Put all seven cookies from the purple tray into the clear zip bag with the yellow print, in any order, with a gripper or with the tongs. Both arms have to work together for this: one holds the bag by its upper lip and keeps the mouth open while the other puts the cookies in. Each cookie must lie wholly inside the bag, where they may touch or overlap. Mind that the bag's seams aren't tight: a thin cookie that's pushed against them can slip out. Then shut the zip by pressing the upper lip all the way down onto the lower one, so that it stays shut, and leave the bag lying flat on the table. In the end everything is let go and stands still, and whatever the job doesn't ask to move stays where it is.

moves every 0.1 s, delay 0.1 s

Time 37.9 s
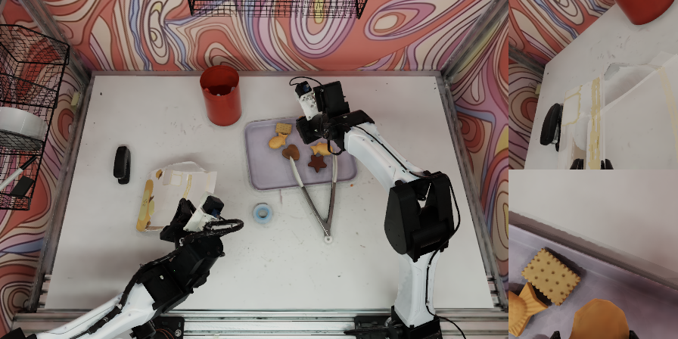C567 R532712374473582550588500548040 L456692312479532592574567493012

R499509498
R500509497
R500509497
R500509496
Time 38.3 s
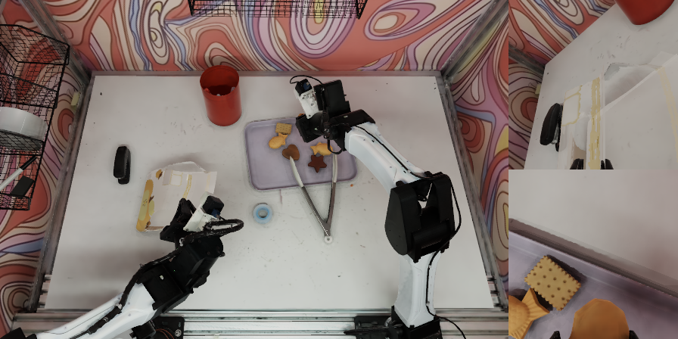C567 R531711375472581551588500548040 L456692312479532592574567493012

R500509496
R501508497
R501505499
R500504500
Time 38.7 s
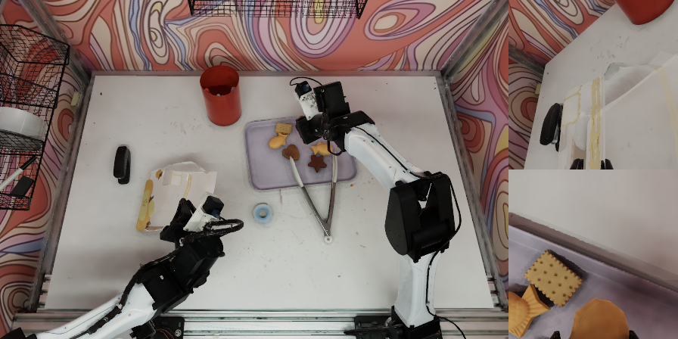C567 R531712374472582550587500549040 L456692312479532592574567493012

R500504500
R500504500
R500504500
R500503500
R500503500
R500503500
R491496490499495500500
R482489479499490501500
R475483470499486501500
R477480471500487501500
